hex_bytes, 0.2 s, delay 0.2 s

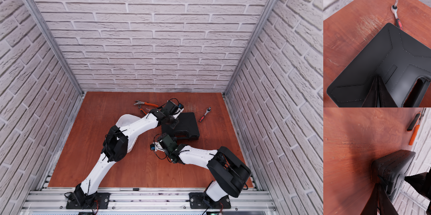R 63 853 407, -2 73 69, -6 -69 73, 0. L 99 824 536, 42 80 42, 70 1 -72, 0. Camera 901, 1 79 62, 100 -2 0

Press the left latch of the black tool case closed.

7B470D80E8A27D3798FFF800800800800800800FFF
